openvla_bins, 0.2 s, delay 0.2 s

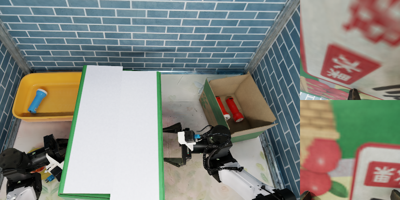R 42 149 757, -100 -2 -2, 0 -91 42, 93. L -238 138 744, 89 -37 26, 16 80 58, 0. Camera 963, 4 -52 -85

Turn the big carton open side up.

129 117 107 116 128 127 254 130 115 104 121 130 127 0
